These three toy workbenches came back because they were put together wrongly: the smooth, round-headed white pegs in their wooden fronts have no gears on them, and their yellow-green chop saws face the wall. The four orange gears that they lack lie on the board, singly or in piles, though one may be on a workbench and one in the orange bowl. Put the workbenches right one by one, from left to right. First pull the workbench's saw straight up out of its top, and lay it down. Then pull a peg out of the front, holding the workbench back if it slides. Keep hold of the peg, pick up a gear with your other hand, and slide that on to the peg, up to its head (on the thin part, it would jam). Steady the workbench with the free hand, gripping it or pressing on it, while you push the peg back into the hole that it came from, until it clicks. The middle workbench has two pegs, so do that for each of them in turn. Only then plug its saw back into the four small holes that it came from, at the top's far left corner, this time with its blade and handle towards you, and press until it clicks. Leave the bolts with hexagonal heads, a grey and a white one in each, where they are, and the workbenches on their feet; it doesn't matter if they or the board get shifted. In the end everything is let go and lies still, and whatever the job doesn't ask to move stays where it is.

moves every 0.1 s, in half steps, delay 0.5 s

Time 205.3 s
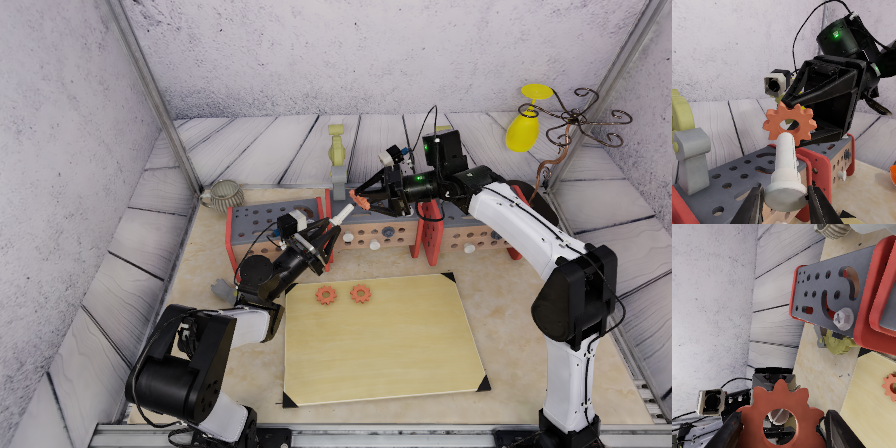C550 R510639385405531506532594515050 L498645374572477566566491425026

L497490492
L495486494
L495484494
L496484495
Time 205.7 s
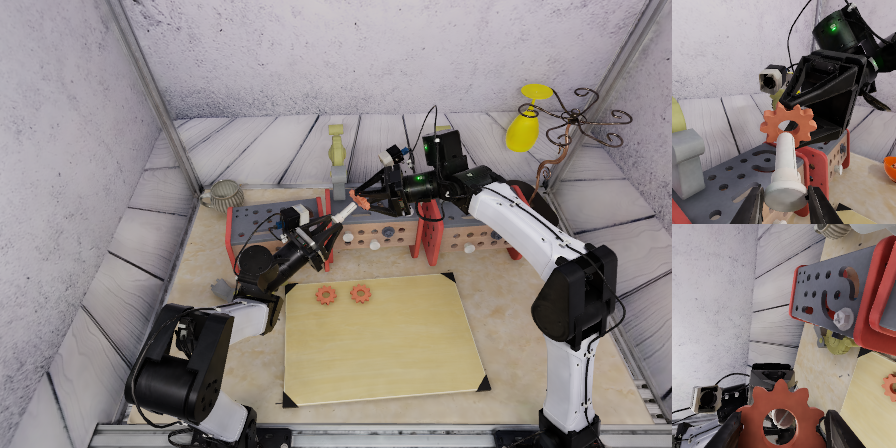C550 R510639385405531506532594515050 L499645375576481563562492422026

L498490497
L499496498
hold
hold
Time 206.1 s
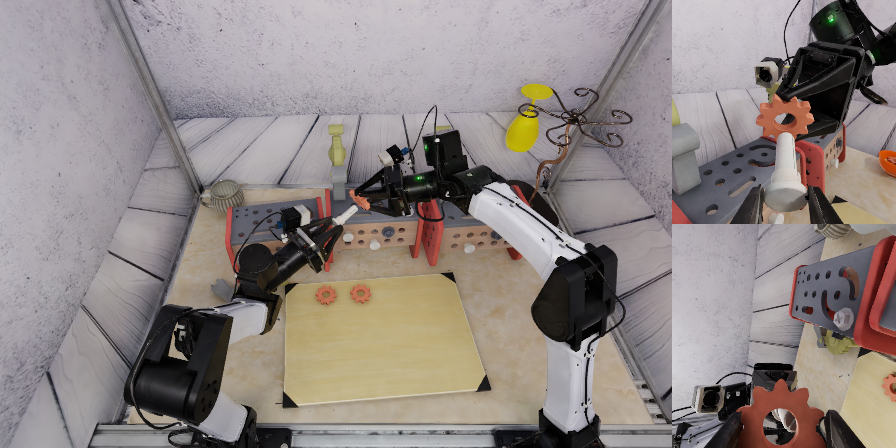C550 R510639385405531506532594515050 L499645375577483562561492421026

hold
hold
L500500500
L500500503
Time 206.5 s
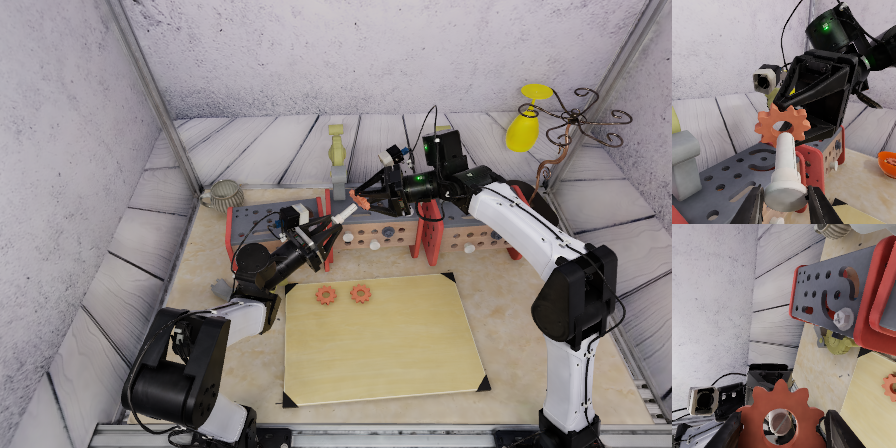C550 R510638385405531506532594516050 L499644374577481561561494421026

L501498504
L503498508
L506496511
L510498513
L512502516
L517506520494500502490
L521510525491500504490
L529514529484500512490
L533516531479500518490
R494502492 L534514529475500523490
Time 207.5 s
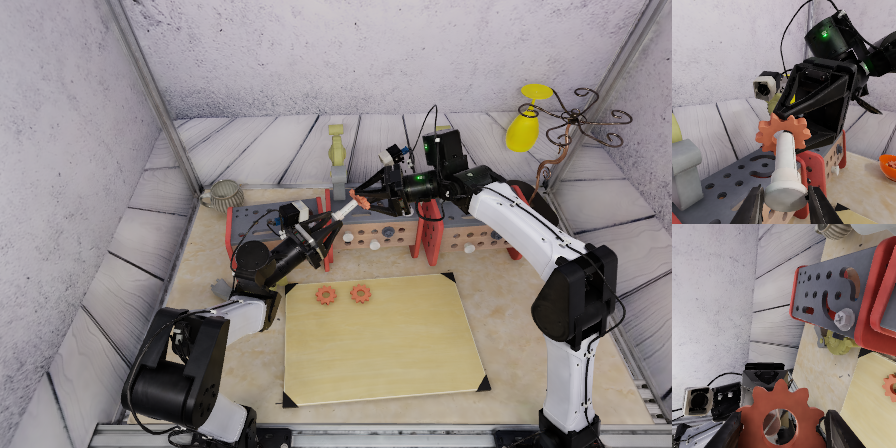C550 R510638385405531506532594516050 L499641375577479560561496421026

R487500482497492502490 L535510524472500526490
R481500474497490502490 L534512519475500523490
R476502468494488502490 L536516518477500519490
R471504461492486503490 L535520514484502515490
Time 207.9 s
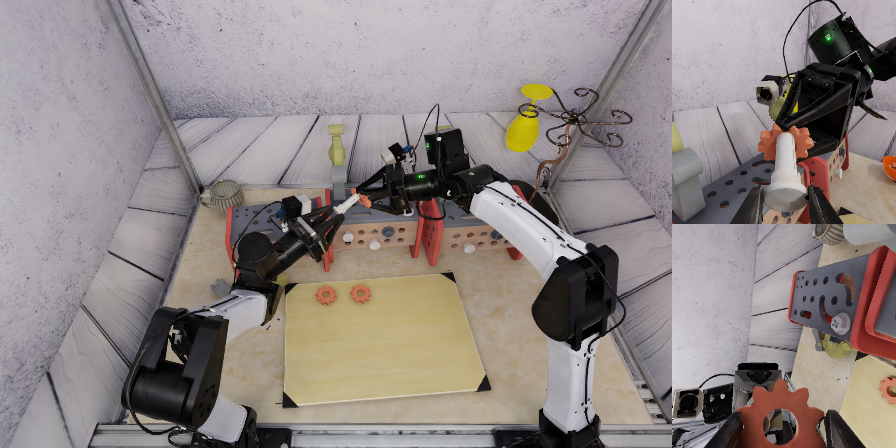C550 R512638387406532509533593516050 L501639377578482561561496421026

R469504455491482504490 L534520512489502508490
R466502451491480504490 L534518509496502501490
R465502449491478504490 L536514511501502494490
R465502449491478504490 L536510511506504488490
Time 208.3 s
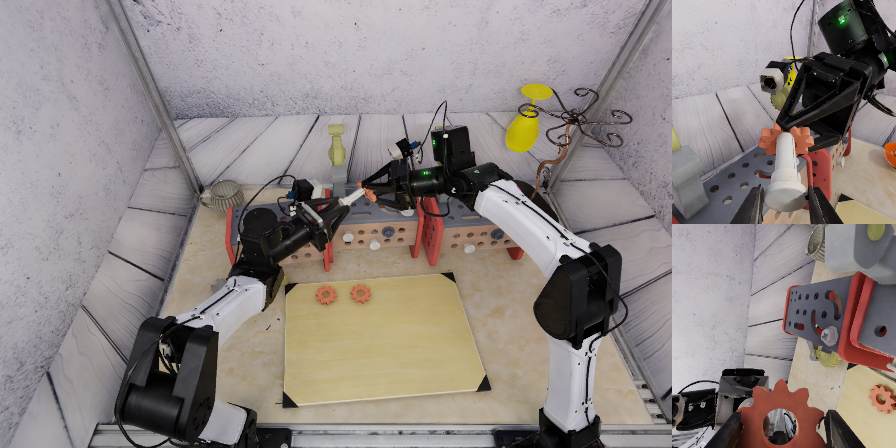C550 R515638391407533515535592516050 L503638381578496562562496421026

R463500447490478507490 L534506509512504483490
R460502443490476507490 L534504505515504479490
R458504439489474506490 L531502502516502478490
R458506437488474507490 L532498499515504479490
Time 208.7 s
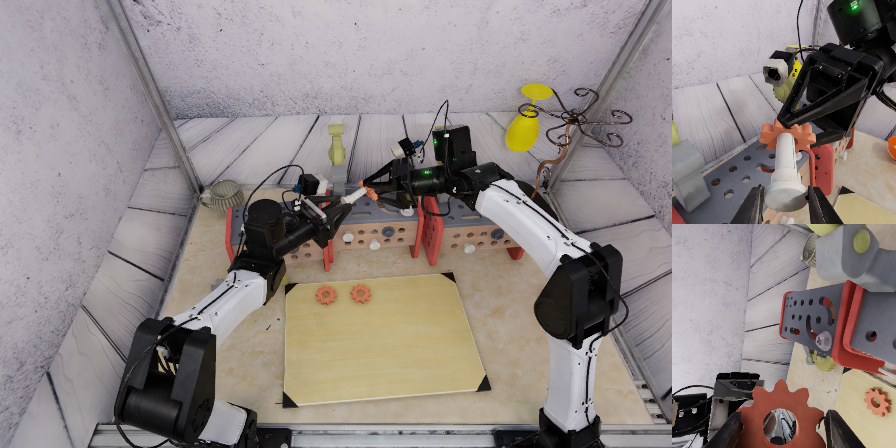C550 R516638392407534517536592516050 L504638383578501563563495423026

R457506435486474505490 L533496498513504480490
R469508451488480504490 L523490498512502483490
R510506497494498502490 L510502503506500488490
R513504500494498502490 L500500500500500500490
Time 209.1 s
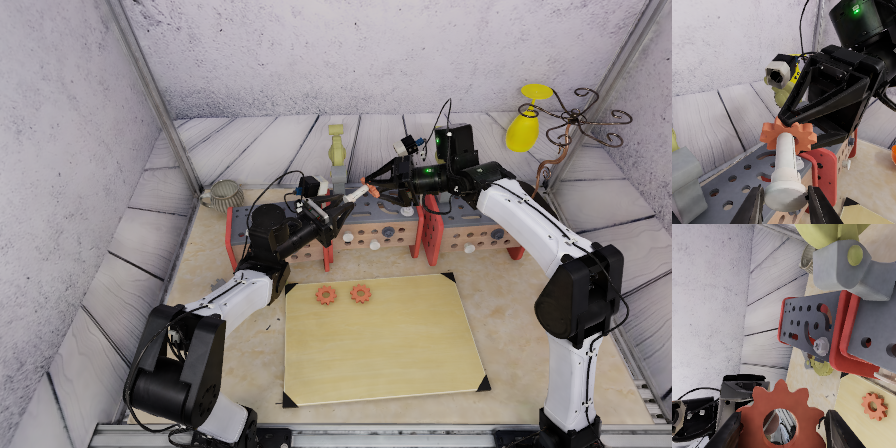C550 R517638394408533520537592517050 L505639385577493563563495423026

R513504500494498502490 L500500500
R513506500493498500490
R513506500493498500490
R514508502493500500490 L503504500
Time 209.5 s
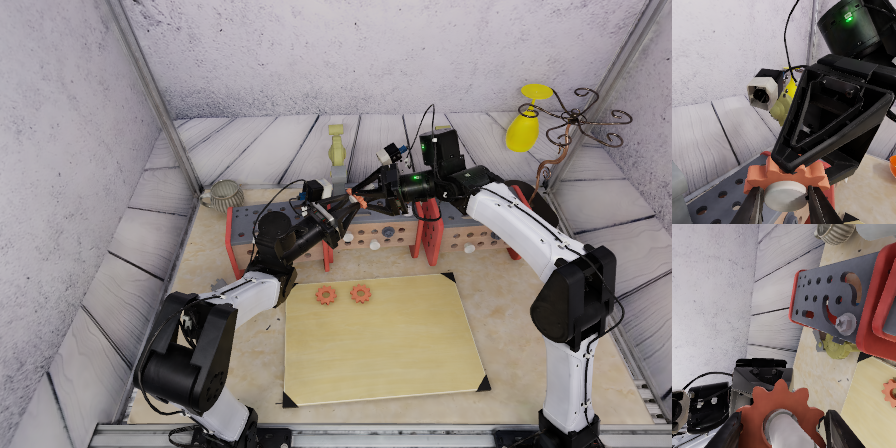C550 R509638385406532508533593517050 L508639384578487561561495421026

R514506502
R512506503
R511506504
R508506504
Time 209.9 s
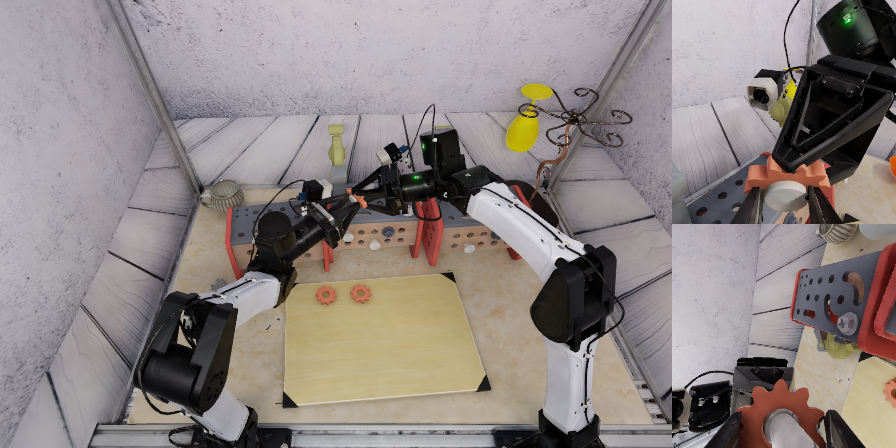C550 R509638385405532507533593517050 L509639384578487561561496421026

R506506505
R505506506 L498502504
R505506506 L497502502
R504504505 L495502504
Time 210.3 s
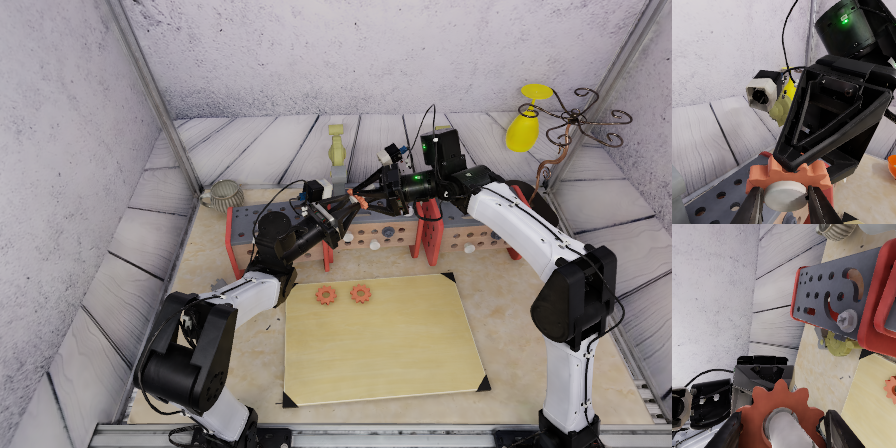C550 R510638385405531506532593516050 L509639384579487560560496420026

R502504506 L495500504
R502502506 L495500504
R502502506 L495498504
R502502506 L495498504
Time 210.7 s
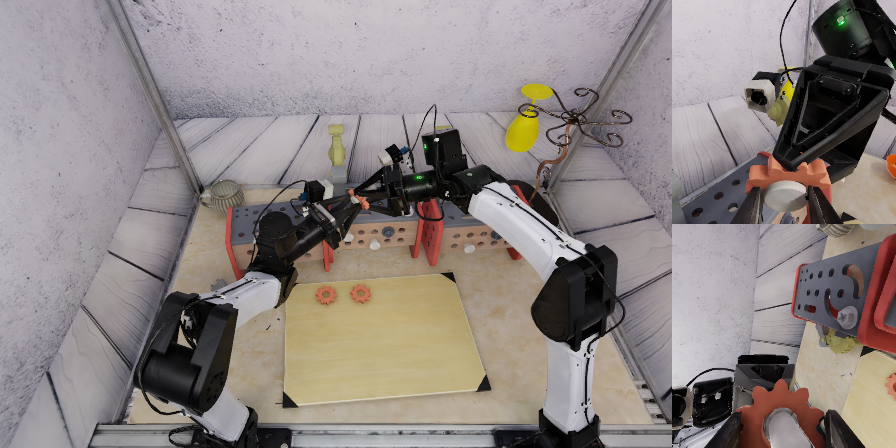C550 R510638384405531505532594515050 L509639383579487560560496420026

R501502504502502499519 L495498504
R501502504502502499519 L495498504
R501502504502502499514
R502500506 L504500495
R501500504 L508500491500508500490
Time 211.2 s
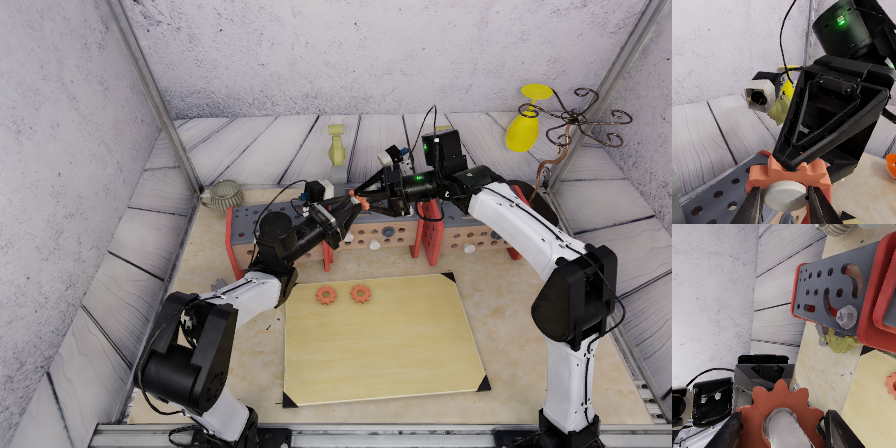C550 R510638384405531505532594515049 L509639384579488560560495420026

R501500504 L508500491500508500490
R501498504 L508500491500508500490
R501498504 L507500492500506500490
R501498504 L505500494
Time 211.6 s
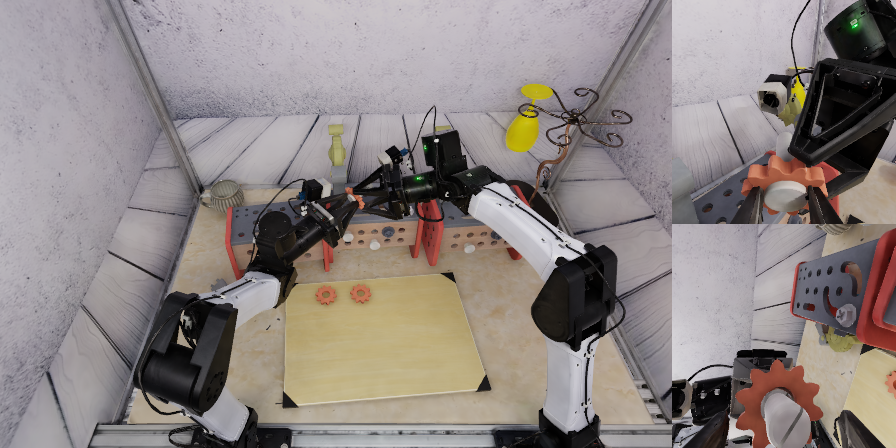C550 R510638384405531505532594514067 L508639385576487564564495423026

R501498504 L505500496
R501498504
R501498504
R510494510 L499502498
R516490515
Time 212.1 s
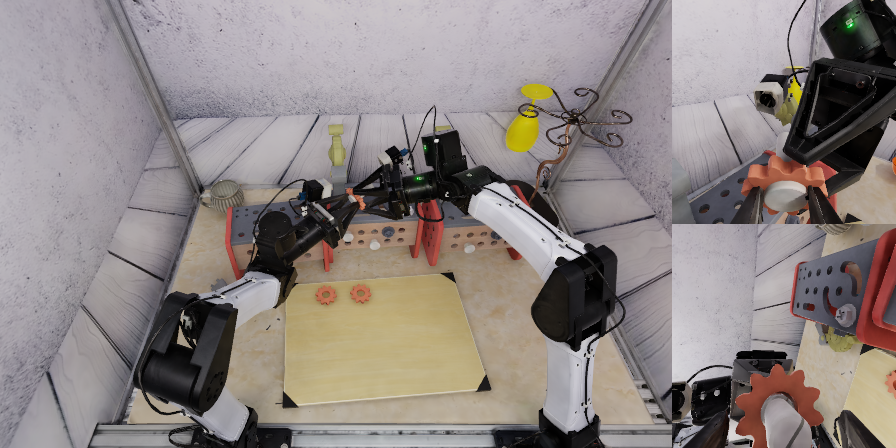C550 R510639384405531505532594514067 L508639384577487562562495422026

R526486525 L487506490
R539484539504498499500 L478510484
R528502541508498497500 L457518475494488499490
R513524535508496491500 L442518469493478498490
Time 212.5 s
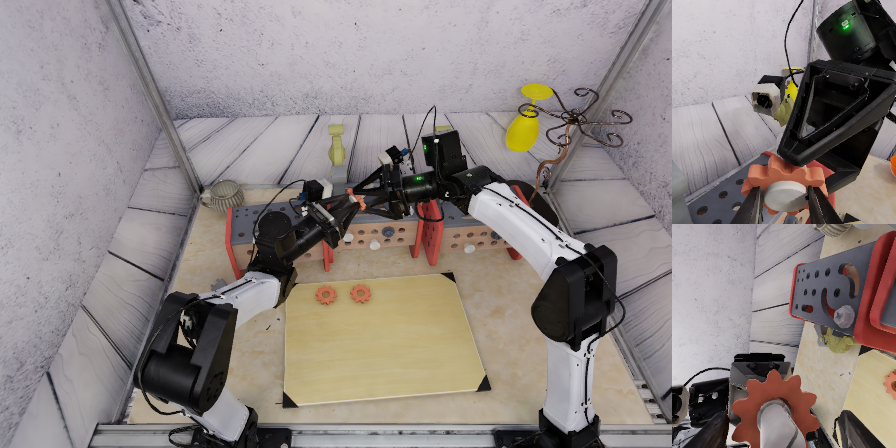C550 R510639385405532505532594514067 L509639384578487561561496421026

R481546524514496485500 L422524466489456498490
R457552522523496481500 L404534472483436500490
R438558521533498478460 L385556473477420502490
R427560519539498476460 L374578471470412507490
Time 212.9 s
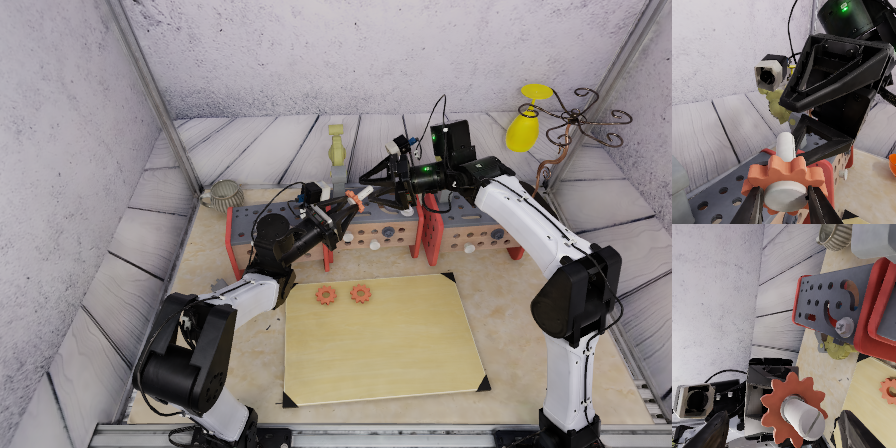C550 R515632390405531510532593519067 L506641383578488562562495422026

R424562522544500472460 L368596463467410512490
R424558532551502472472 L363608457465410516490
R422554533559504469481 L361616461467414519490
R419550532563504468500 L359628465468416524490
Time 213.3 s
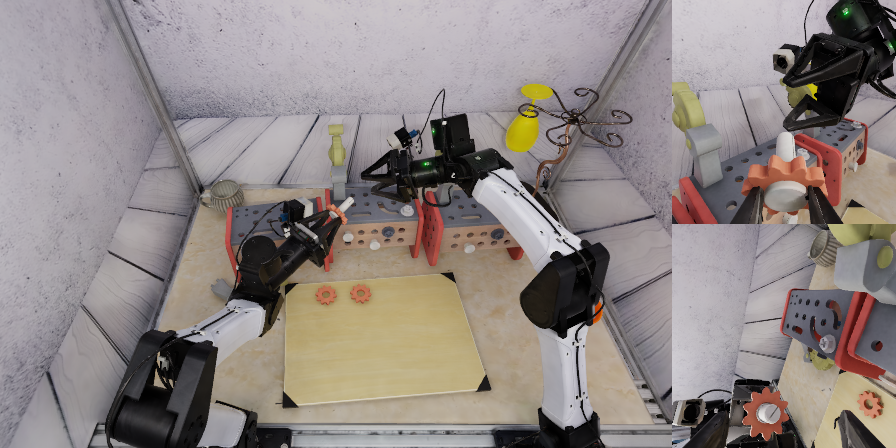C550 R514636393407535512537589527058 L496642376565489575575491434026

R411548528568504464500 L373630480468426524490
R405546526574504462500 L388624486471436524490
R397556519579504459500 L416594495479454518490
R392566515581506455500 L441574501485468514490
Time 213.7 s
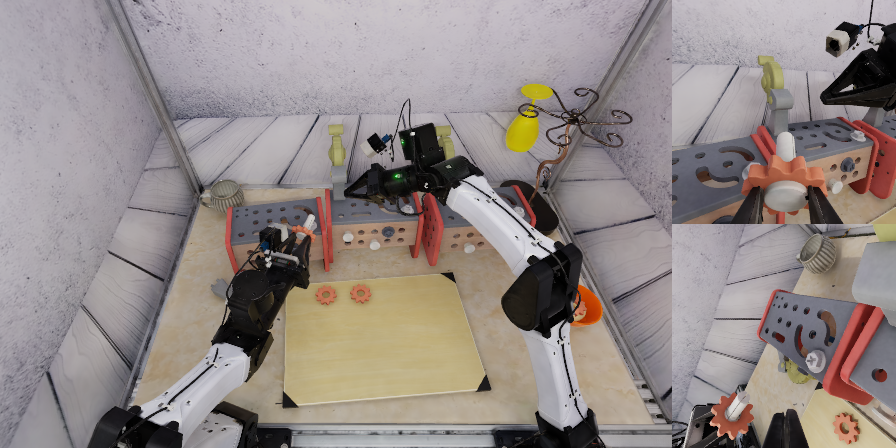C550 R502643393412544518548576544001 L479651368531498595594488469026

R404576514573508458500 L460548507493480508490
R418578516566508461500 L474532512498488504490
R452568523546508471500 L481526512500492503490
R476558528530508480500 L486524511500494503490
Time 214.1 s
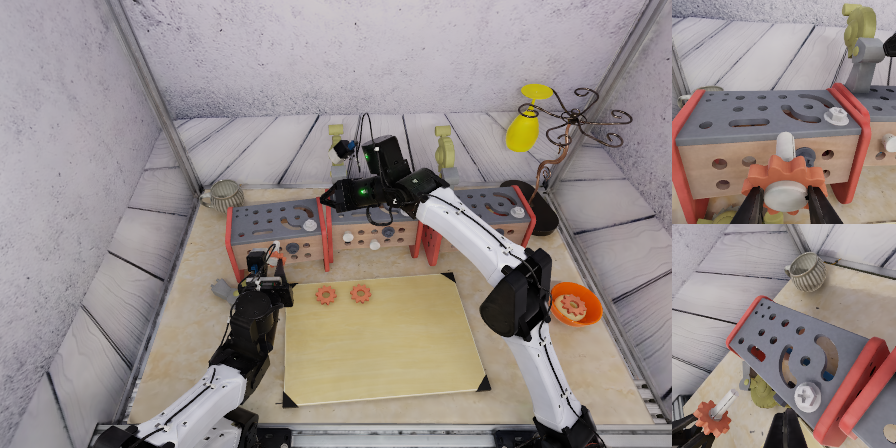C550 R487649393420551532558549565000 L462668365498514599600495502026

R495542531519508488500 L490520507
R501528529511508494500 L492516503
R498526521505506496500 L494510499
R496526515 L493508498
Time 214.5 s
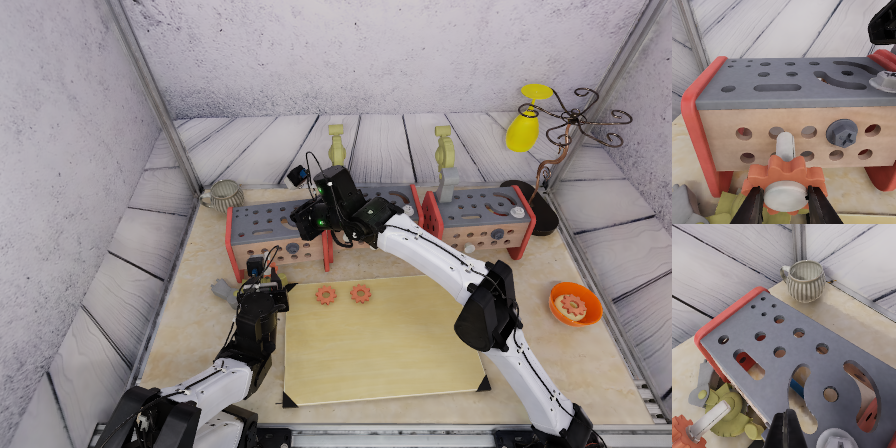C550 R469661388430553548561510578000 L457678366488521597599500512026

R497526512 L494508495
R496526511 L494510495
R496524511 L494514495
R496522511 L494514495
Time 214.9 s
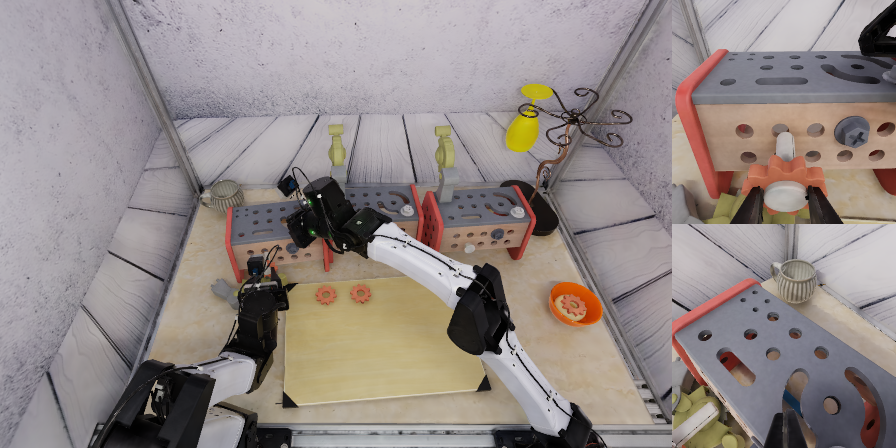C550 R469664391434552554564501577000 L457680368487520597599500513026

R496514508 L494512495
R499500506 L495508496
R500486503 L496504498
R500482503
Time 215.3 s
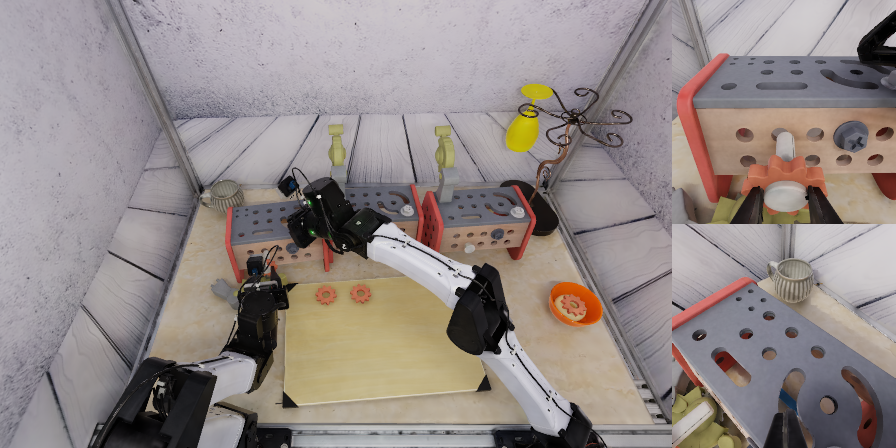C550 R469665391435553554564501577000 L457679368487519597599499513026

R501484502
R501488502
R503496500
R503496500
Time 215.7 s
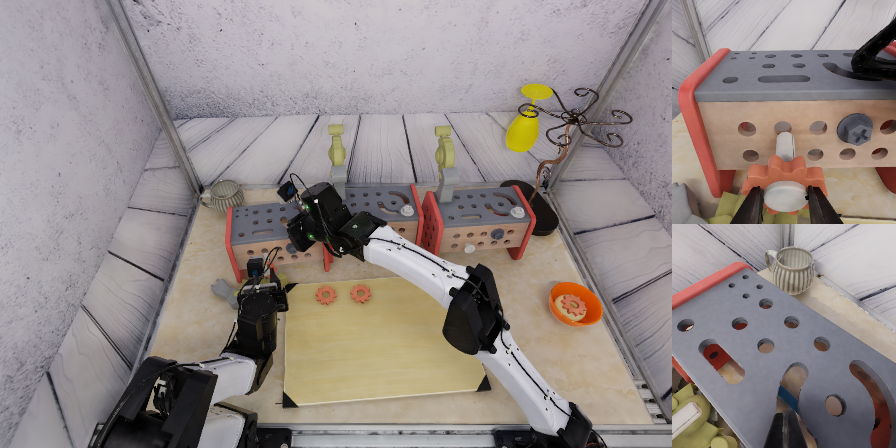C550 R468669392436554554565501576000 L456681367487520597599500513026

hold
R502496499
hold
R500496497
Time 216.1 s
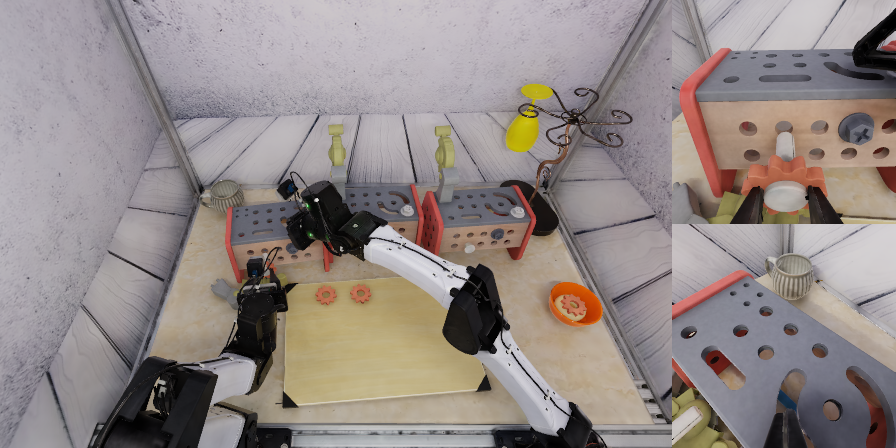C550 R468668393435553555565501576000 L456681367487520597599501513026

R500496497 L498500501
L498500504
L498498507
L498498511
L501494514
L503492518
L505486521
L507484520506504498490
L509482518506504498490
L510478517508506497490
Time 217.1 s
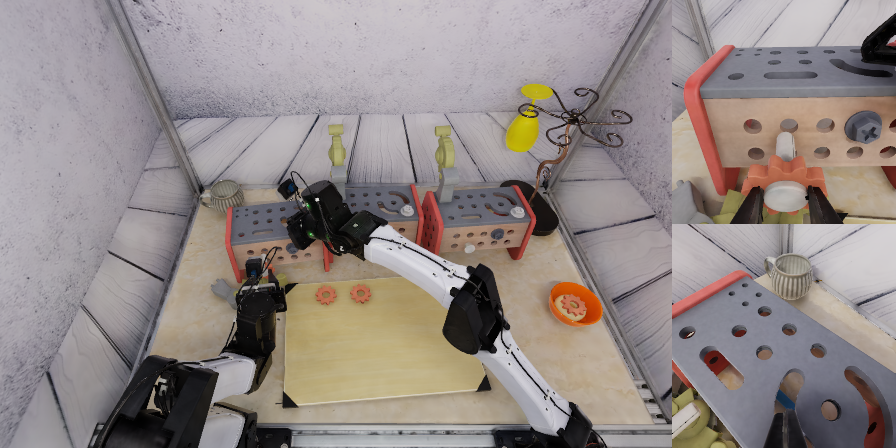C550 R468668393435553555565501576000 L454682368485522596599502515026

L510476517508506497490
L509476516508504497490
L511478514506504498490
L512480513506504498490
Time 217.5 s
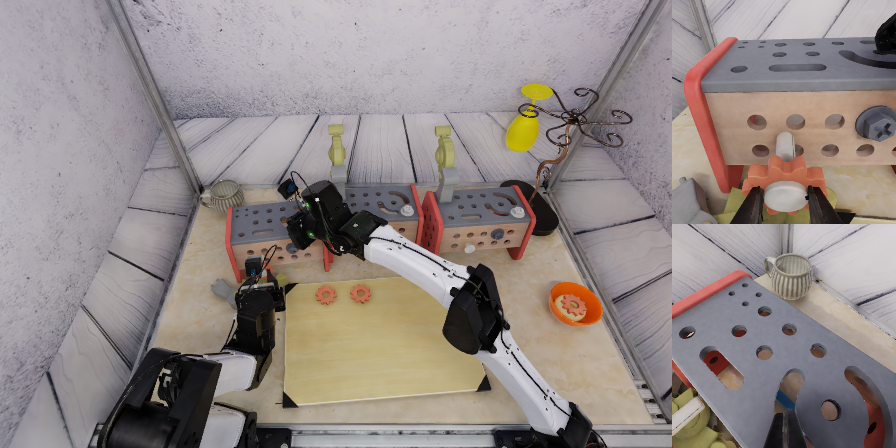C550 R468668393435553555565501576000 L453684368484523596599502516026

L512480513506504498490
L510484510504504499490
L508490507
L506492505
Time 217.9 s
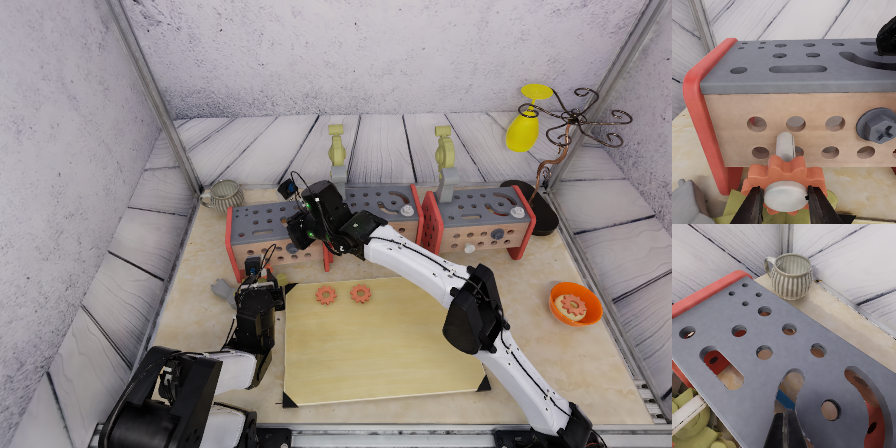C550 R468668393435553555565501576000 L453683369484523596599502516026

L505494504
L504496502
hold
hold
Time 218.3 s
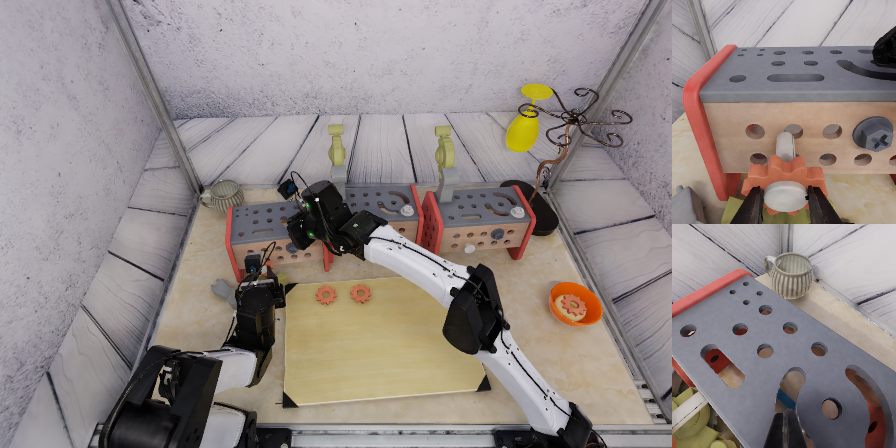C550 R468668393435553555565501576000 L454682370484522596599501516026

hold
L499504498
L498504497
L498504497
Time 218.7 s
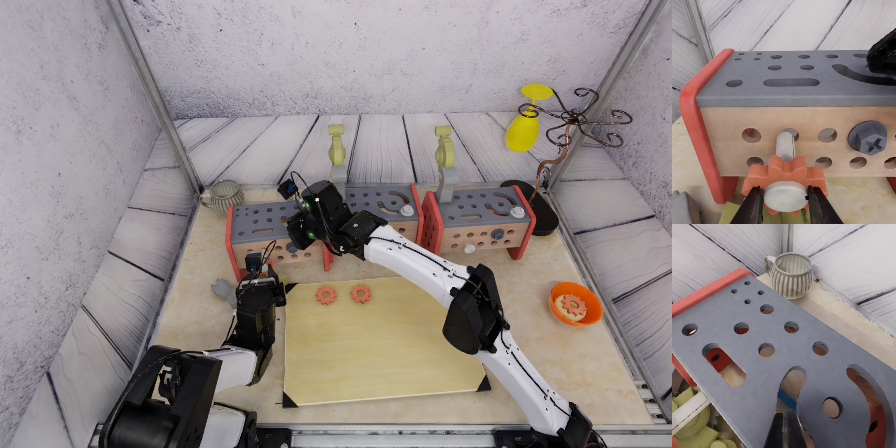C550 R468668393435553555565501576000 L454681371485521597599501515026

L498504497
L499504498
L499504498
L500504497
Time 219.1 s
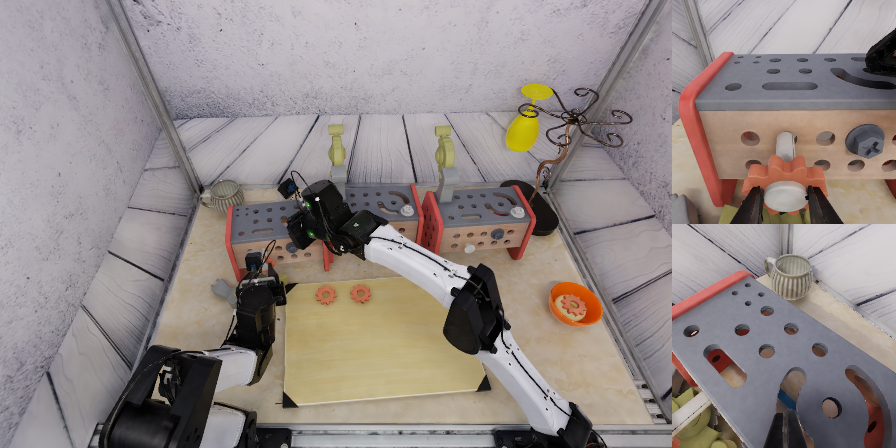C550 R468667393435553555565501576000 L454680371486520597599501514026

L500504497
L500504497
L503504498
L503504498
L504504499
L501504502
L500504503
L499502506
L499500508
L500498510
L498500511
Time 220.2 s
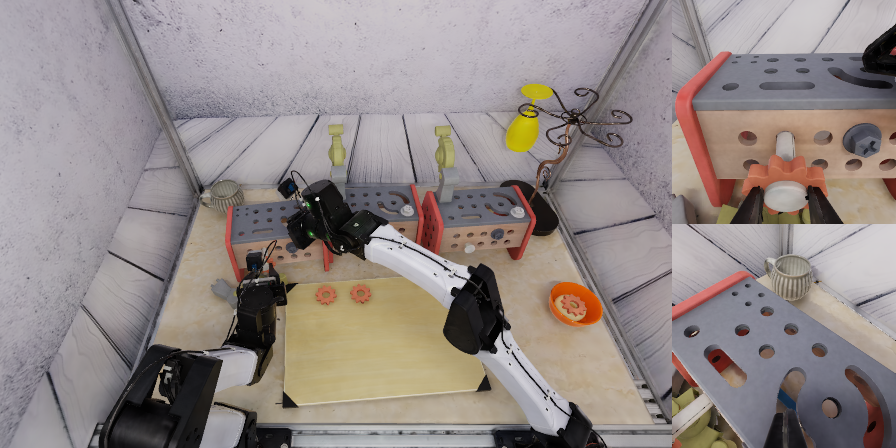C550 R468667393435553555565501576000 L455680371486520597599501514026

L499500508
L498500507
L501500504
L502500506
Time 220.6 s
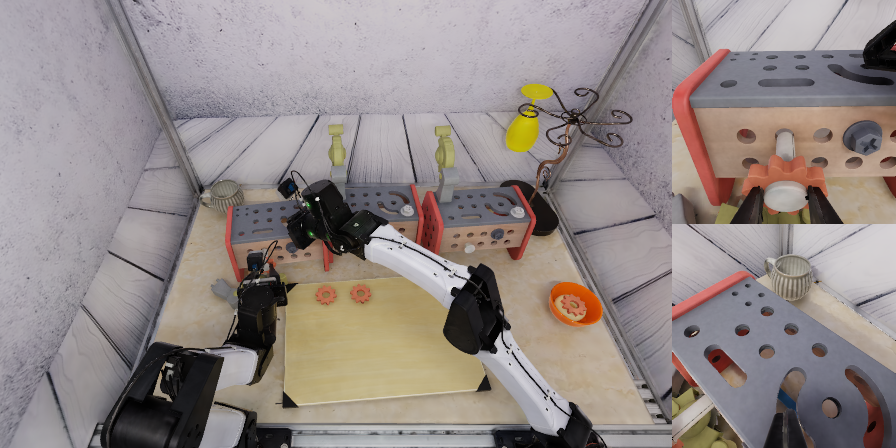C550 R468667393435553555565501576000 L455681371486521597599501514026

L502500506
hold
hold
hold
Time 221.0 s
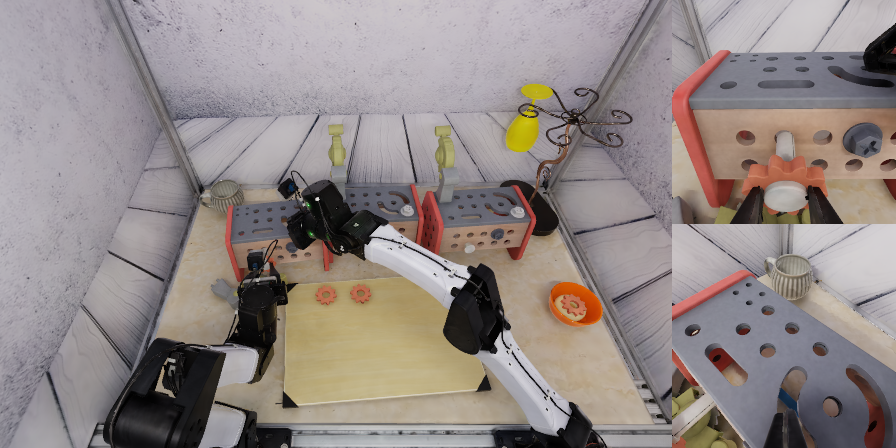C550 R468667393435553555565501576000 L455681372486520597599501514026

hold
R501502502
R501504502
R502508503 L497498502496502498490
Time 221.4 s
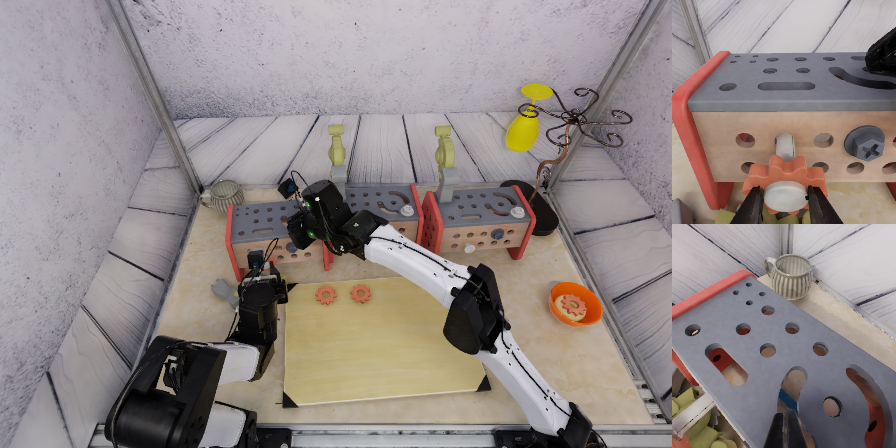C550 R468667393435553555565501576000 L455681372486520597599501515026

R503510508 L496496505492502499490
R505518506500500500500 L497496510489504498490
R506522508499500498500 L497496510489504498490
R512562496490500490500 L497500512490502497490
R518602484479498478500 L496502515495502496490
R531652465467496465500 L496502518
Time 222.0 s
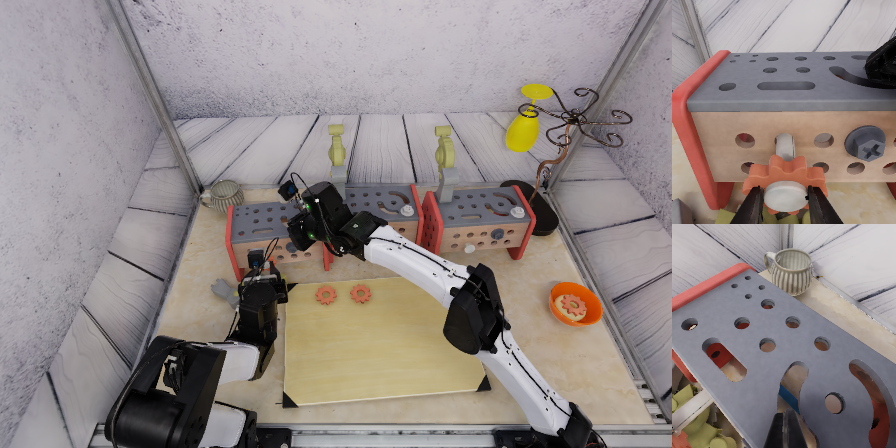C550 R469670392436555554565501576000 L455681373486522596599501514026

R541700445454494452500 L495504521
R550726433448492444500 L495504521
R558750420442492439500 L497502520
R554726435447494445500 L496500515
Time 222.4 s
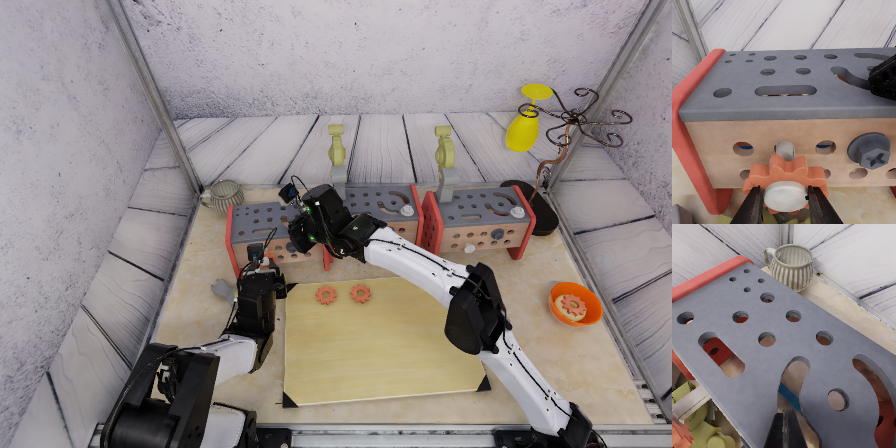C550 R469671392436554554565500576000 L455680375487527595599502513026

R549702449453494450500 L498500511
R538652467465496463500 L499500506
R525602487477498475500
R516558498486500485500
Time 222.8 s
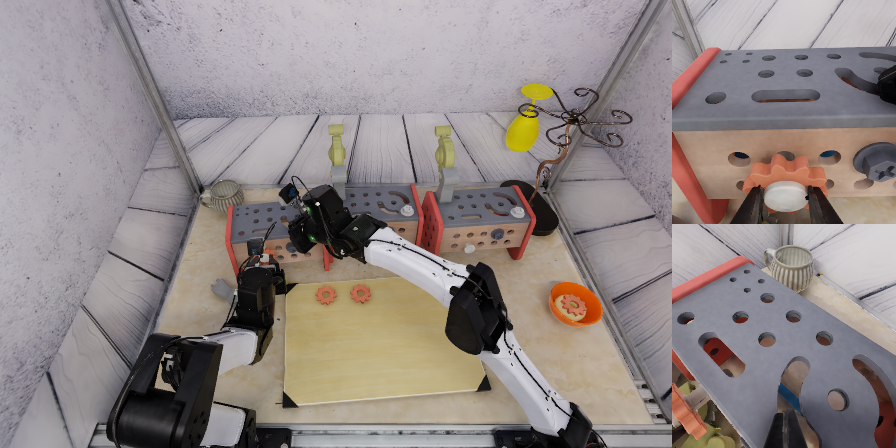C550 R469671392436554554565500576000 L454681378487528595599502513026

R509514508496502495500
R508498514500502500500
R504478519505504504500
R504480519505502504500
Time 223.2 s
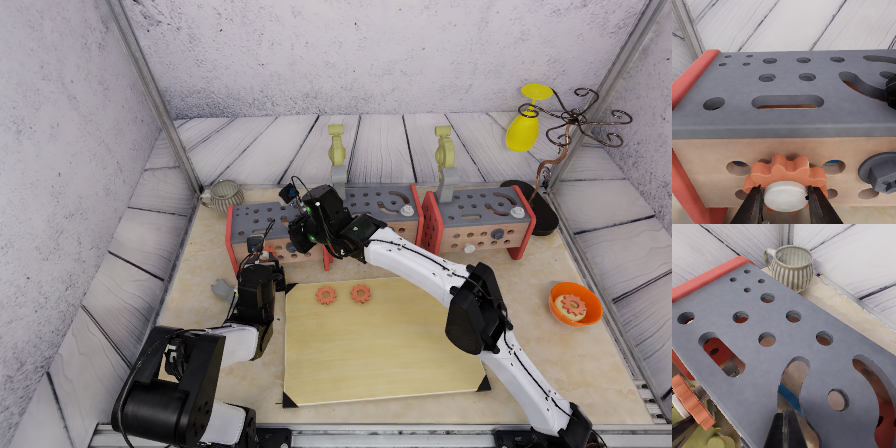C550 R469671392436554554565500576000 L454681380487528595599501513026

R503480518505502504500
R501490514
R500492510
R497492510
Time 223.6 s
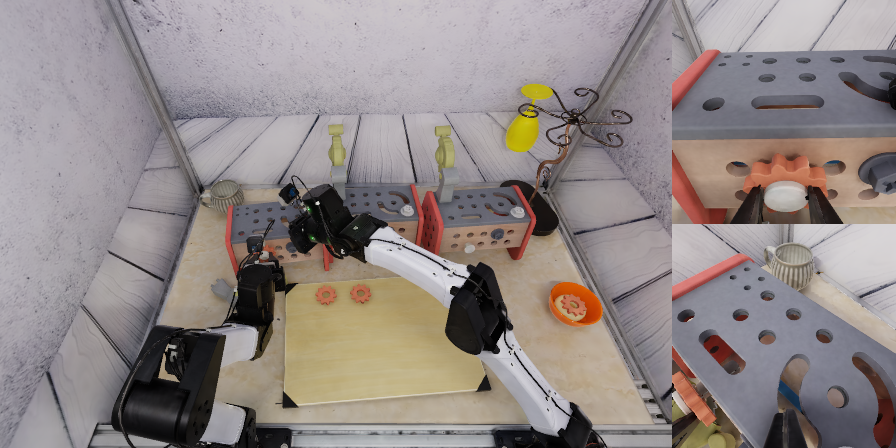C550 R469671392436555554565500576000 L454681380487527595599501513026

R497492510
R499494508
R500508507
R501520504
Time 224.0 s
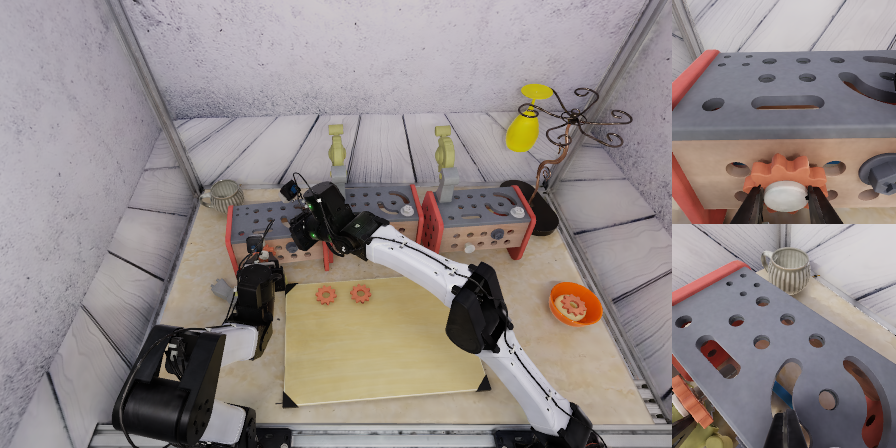C550 R470669393436554555565500576000 L454681380487527595599501513026

R500520503
R498520501
R497520500
R497520500
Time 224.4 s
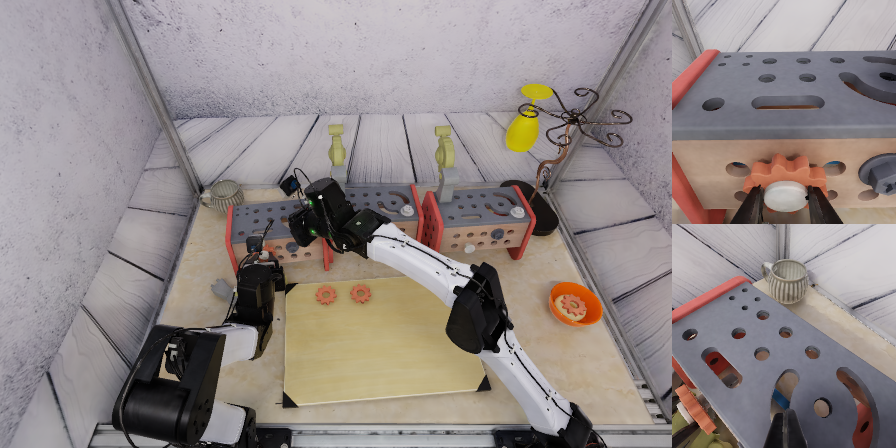C550 R470665394435551556565500576000 L454681380488527595599501513026

R497518500
R497516500
R497510500
hold
hold
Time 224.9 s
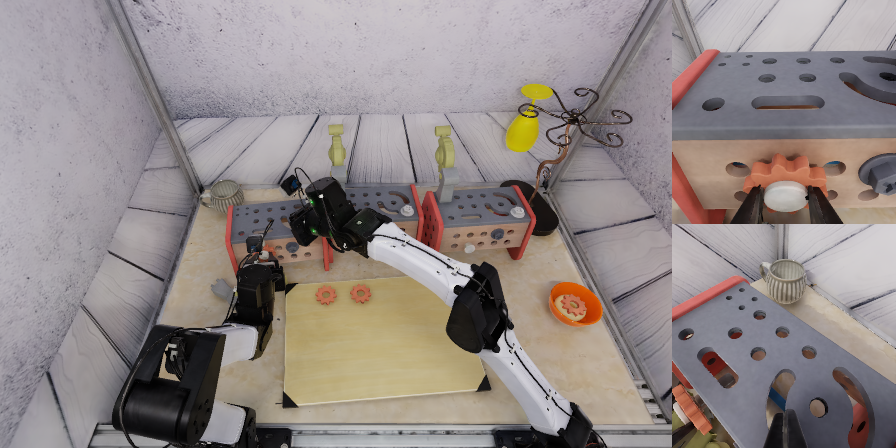C550 R470666394435552556565500576000 L454681380488527595599500513026

hold
hold
R500492497
R500486497
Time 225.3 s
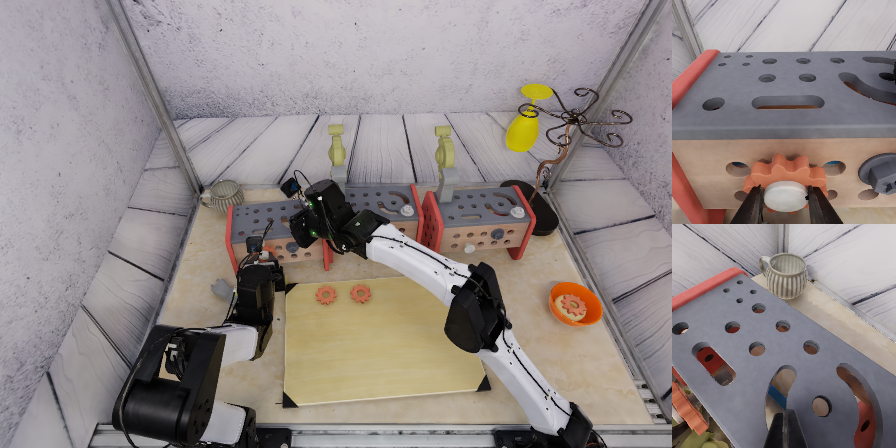C550 R470668394436553556565500576000 L454681380488527595599500513026

R505466494502500503500 L498500504
R508446491504500505500 L498500507
R522426496506502508500 L498500517
R536406498507504510500 L497500530497502500490
R569402516510508513500 L494500549497506500490
R596394536513512518500 L492498566497508500490
R630404551517518520500 L491498582498508501490
R644412560521520522500 L491498589497508502490
R647424560523520521500 L493498595498506504490
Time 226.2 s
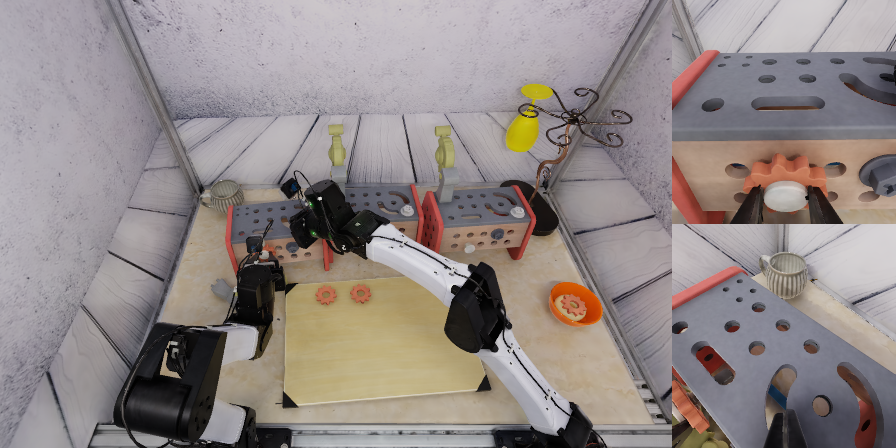C550 R471669394436554555566500575000 L454681381488526596599500513026

R638424562523518521500 L493500598498506504490
R615424581525516521500 L491500599
R599426596524514519500 L491500599
R569438616525512517500 L492500596
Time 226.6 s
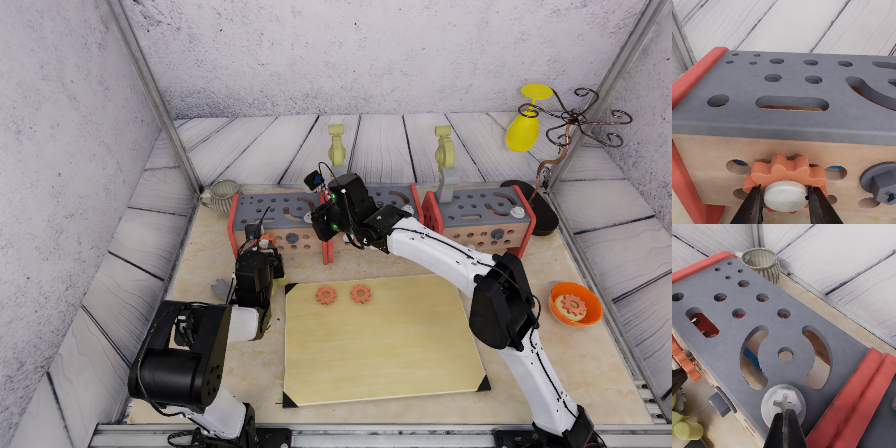C550 R490667401442552562573500568000 L452681392491527596600498510026

R545462628521510515500 L490500594
R519488616517508510500 L490500590495502504490
R508514591509504506500 L490500587495504504490
R501512552 L490500580495504504490
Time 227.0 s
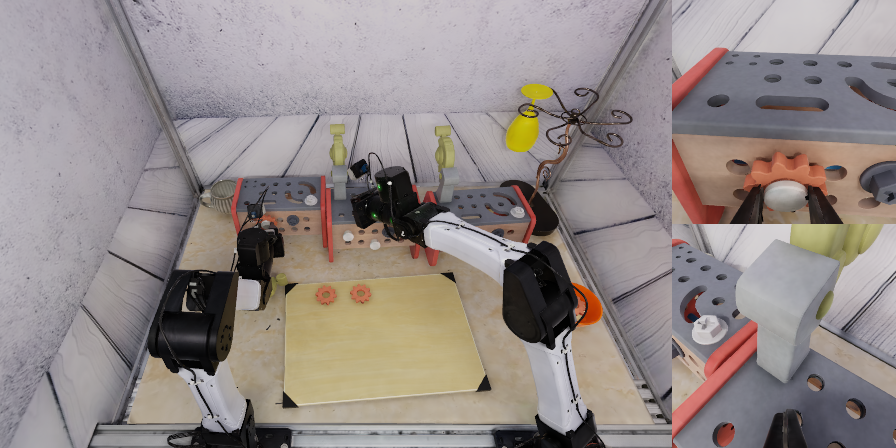C550 R510666412447547571580500560000 L452681406493526596600498507026

R499492528 L489500576495504504490
R495478506 L488500564
R498472501 L488500554498502504490
R500480500 L488502541
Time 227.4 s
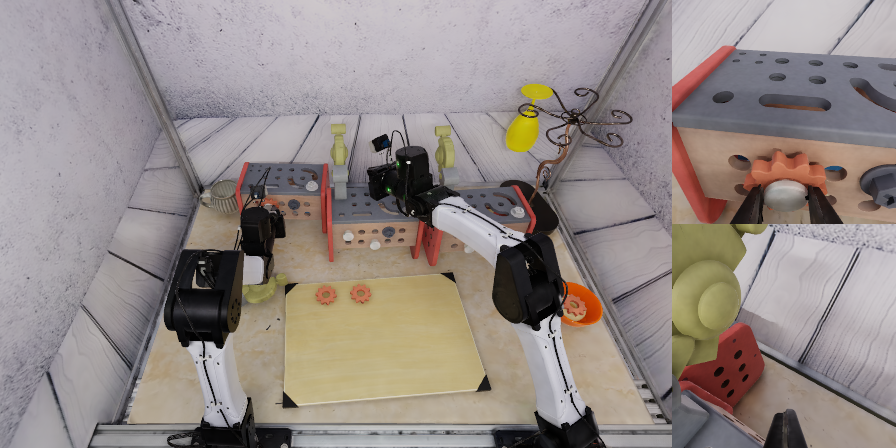C550 R519664435452535580586500552000 L451681423495526596600498506026

R502488499 L486502535498502504490
R502488499 L489502528
R502488499 L488500524
R502488499 L488502517
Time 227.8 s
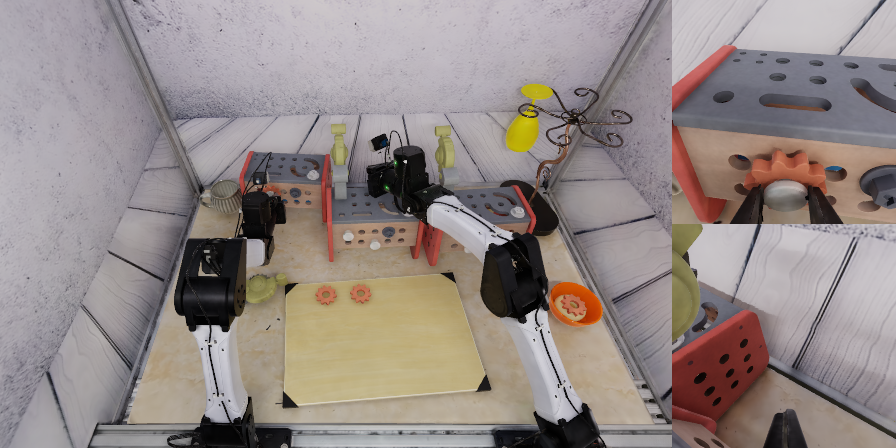C550 R518665439451534581586500552000 L451681432497527596600498503026

R500488500 L485502514496498505490
R500492500 L484502512496496505490
R500494500 L484502512498496504490
L483502510498496504490
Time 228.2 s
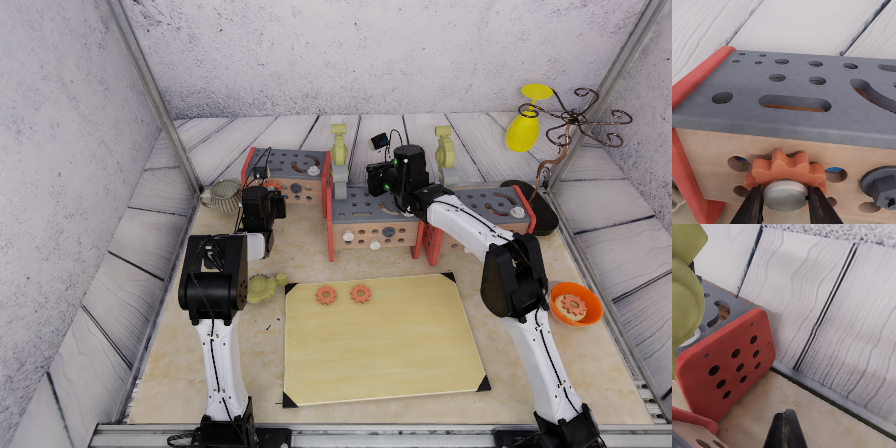C550 R518664438451534580585500552000 L451681437500527596600497501026

L483504510498496504490
L484504509498496504490
L484508505498494504490
L484512502497494502490
